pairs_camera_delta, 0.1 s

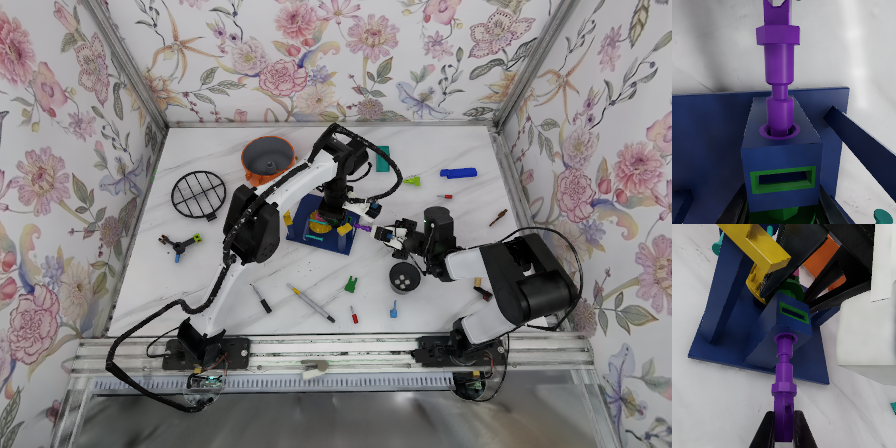R 113 21 953, -76 -22 61, 26 -97 -3, 12. L 4 -12 967, 5 60 79, -31 77 -56, 38. Camera 903, 0 -50 -87

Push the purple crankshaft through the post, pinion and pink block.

R: position x=-4 y=-2 z=-2 rotation rx=+8.8 ry=+1.9 rz=-1.0 grip=-12 | L: grip=-38
